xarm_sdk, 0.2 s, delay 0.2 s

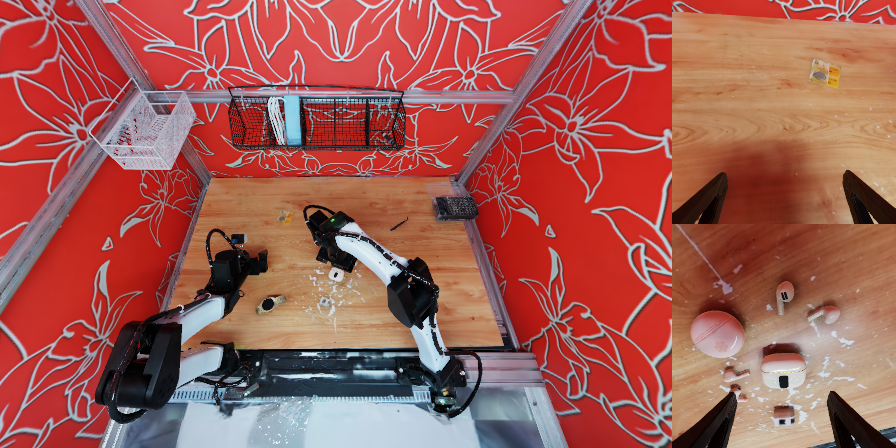R 303 -14 70, -3 -2 -100, -35 -94 3, 74. L 340 291 56, 83 -3 -55, 1 -100 7, 95. Camera -3 -15 850, 51 1 -86, 4 -100 1
right.set_servo_cartesian([302.6, -13.7, 70.3, 178.1, 1.1, -20.7])
right.set_gripper_position(664)
left.set_servo_cartesian([339.9, 291.4, 56.1, 172.9, -56.0, 6.8])
left.set_gripper_position(850)

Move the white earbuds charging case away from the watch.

right.set_servo_cartesian([289.1, -8.8, 86.3, 179.7, 0.1, -20.7])
right.set_gripper_position(670)
left.set_servo_cartesian([340.0, 291.4, 56.2, 172.9, -56.0, 6.8])
